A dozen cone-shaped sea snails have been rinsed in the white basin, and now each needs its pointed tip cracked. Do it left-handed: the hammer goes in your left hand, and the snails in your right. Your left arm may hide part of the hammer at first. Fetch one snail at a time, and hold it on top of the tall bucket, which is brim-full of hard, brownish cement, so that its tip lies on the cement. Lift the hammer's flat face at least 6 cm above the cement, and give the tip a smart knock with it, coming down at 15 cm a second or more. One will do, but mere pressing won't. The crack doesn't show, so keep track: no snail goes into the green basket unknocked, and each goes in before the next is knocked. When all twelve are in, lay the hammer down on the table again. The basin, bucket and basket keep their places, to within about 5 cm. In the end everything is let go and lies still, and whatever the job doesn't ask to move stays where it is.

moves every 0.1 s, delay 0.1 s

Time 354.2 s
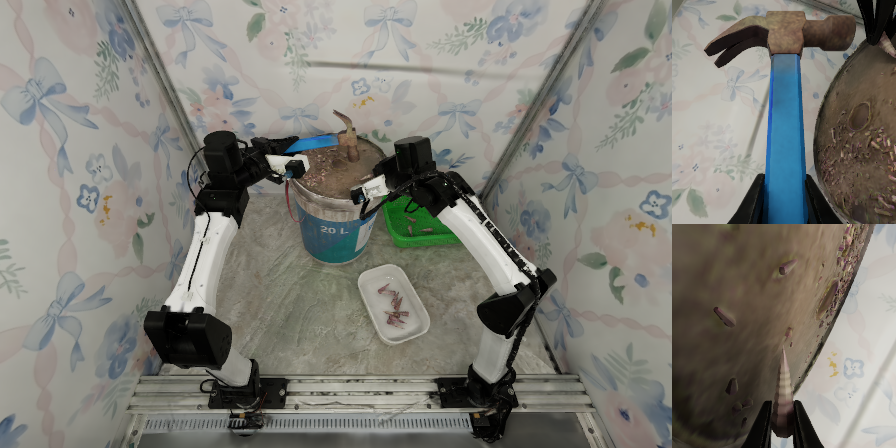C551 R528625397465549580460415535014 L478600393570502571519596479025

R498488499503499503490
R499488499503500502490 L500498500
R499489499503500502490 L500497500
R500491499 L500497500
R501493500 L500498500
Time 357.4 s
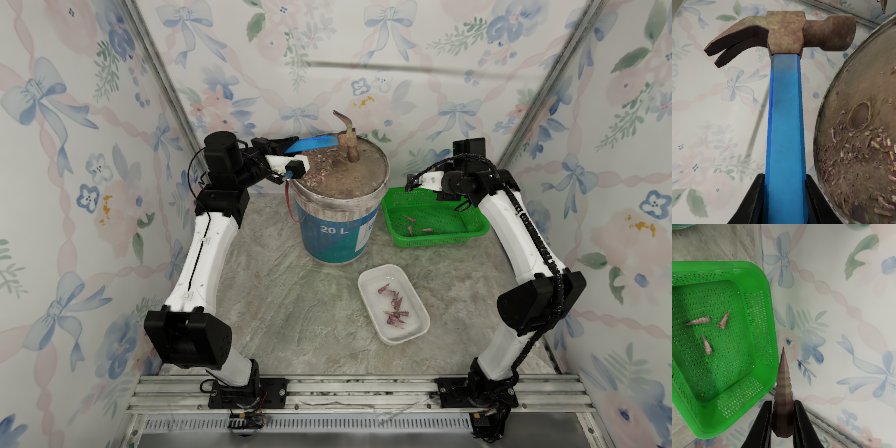C551 R576641406494565576503424565014 L478600393570501571519596480025

R512567522487509507490
R512566522487509507490
R513564520488509508490
R513563519488509508490
R514564518488509508490
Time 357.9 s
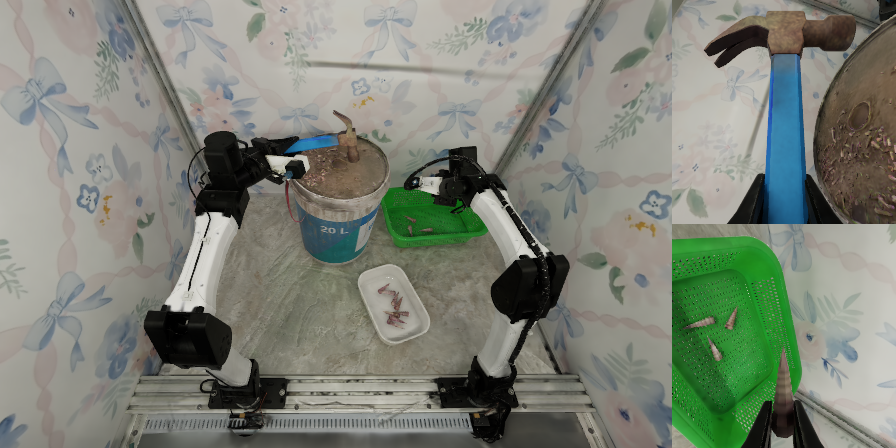C551 R582657414498571570516431571014 L478600393570501571519596480025

R513565518487509508490
R513563517488509508490
R513560518489509508490
R514555518490509508490
R514552519490509508490
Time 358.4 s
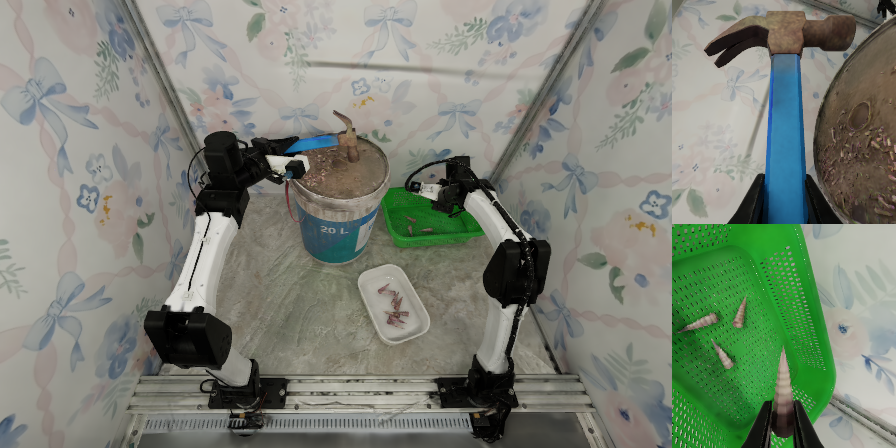C551 R589676421501578562529440575014 L478600393570501571519596480025

R514554517490510508490
R513558514489510508490
R513562510488510508490
R512564509488509508490
R511565507488508507490
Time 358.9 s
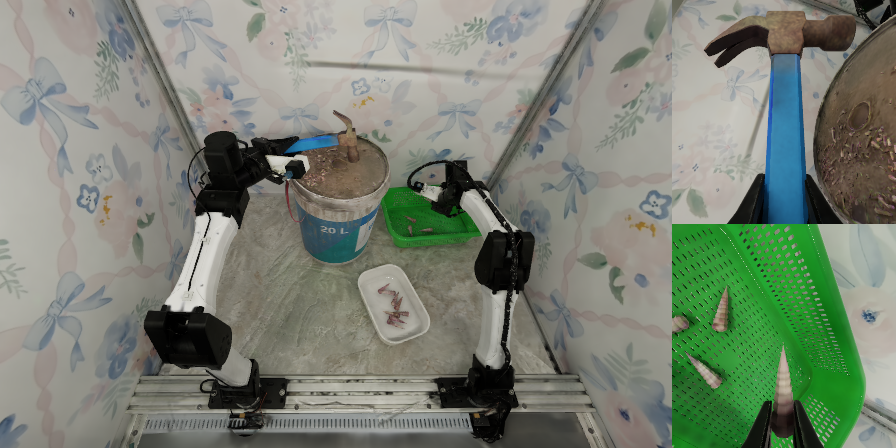C551 R596692430502582557543448574014 L478600393570501571519596480025

R511564506488508507490
R507562502490506506490
R505560499491504505490
R502552495492502504490
R499548494493501503490
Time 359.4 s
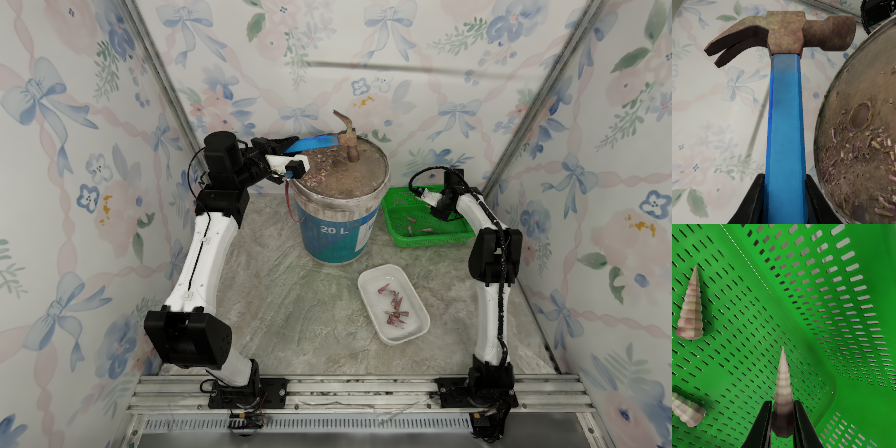C551 R600705434503584554550452572014 L478599393570501571519596480025

R498543491492501503517
R498539490492501503517
R498536489492501503514
R498536489491501503500
R498536488491500503500
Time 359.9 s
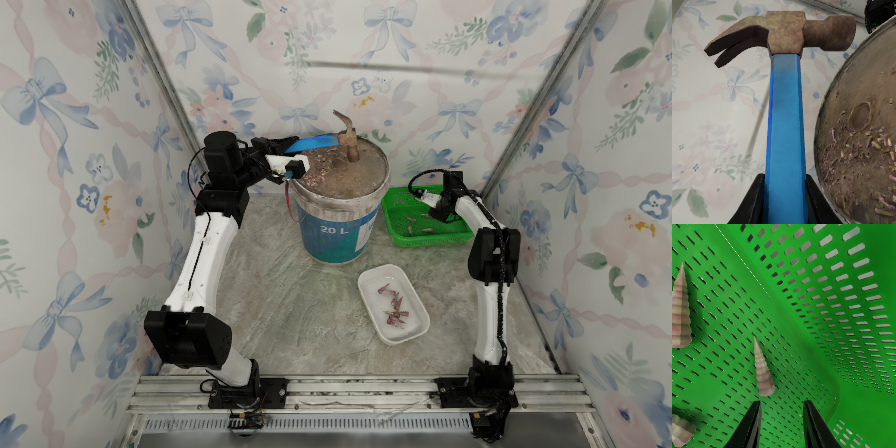C551 R600706435503584555550451572030 L478599393570501571519596480025

R498536487491500502500
R498523487491500502500
R498504488494501502500
R491471484495508505500
R485444478496515508500
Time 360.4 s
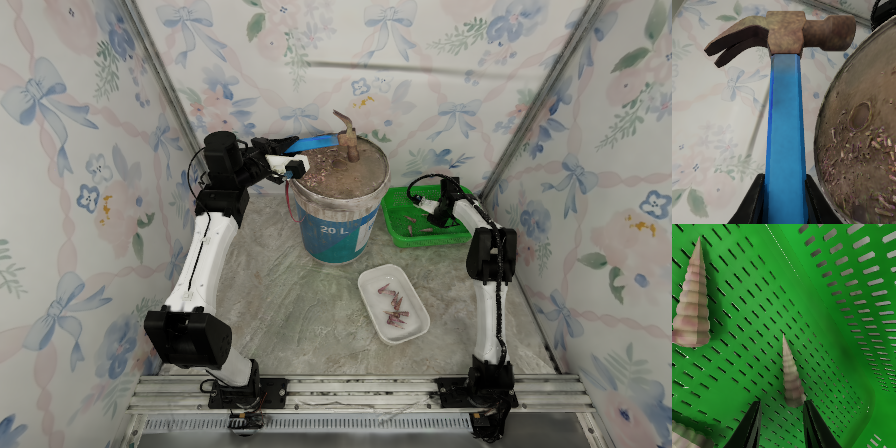C551 R600714432501588548552459575030 L478599393570501571519596480025

R477426468497520510500
R479428475500516507500
R474424469501517507500
R471436459499519508500
R469444446495522509500
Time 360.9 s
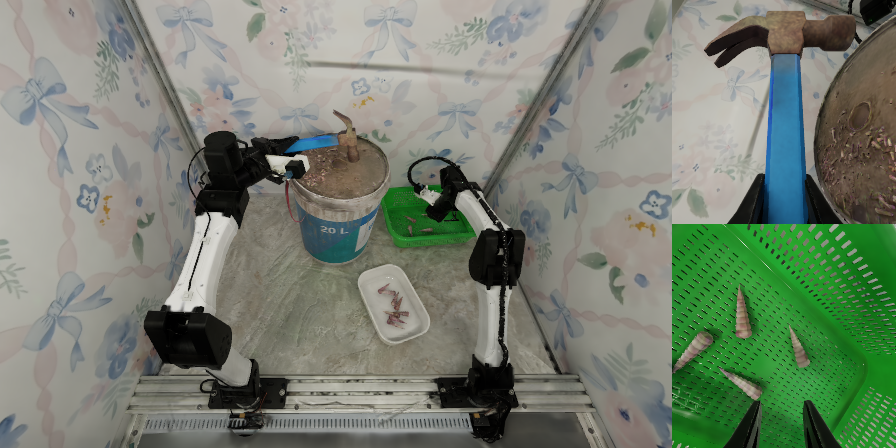C551 R592697424500590544570468564030 L478599393570501571519596480025

R469452444495520508500
R473457449497518507500
R478464454497517505500
R481472455497516505500
R481476454497515504500
